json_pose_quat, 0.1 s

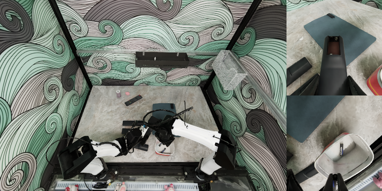R 158 -75 128, 3 -8 -100, -73 -68 3, 9. L 233 28 89, 63 -59 -51, -68 -73 0, 44. Camera -119 64 901, 64 -1 -77, 1 -100 2
{"right": {"position": [0.158, -0.075, 0.128], "rotation": [0.031, 0.917, -0.397, 0.032], "gripper": 0.009}, "left": {"position": [0.233, 0.028, 0.089], "rotation": [0.181, 0.809, -0.318, 0.461], "gripper": 0.044}}

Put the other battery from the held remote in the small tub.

{"right": {"position": [0.144, -0.079, 0.115], "rotation": [0.025, 0.906, -0.420, 0.042], "gripper": 0.003}, "left": {"gripper": 0.000}}
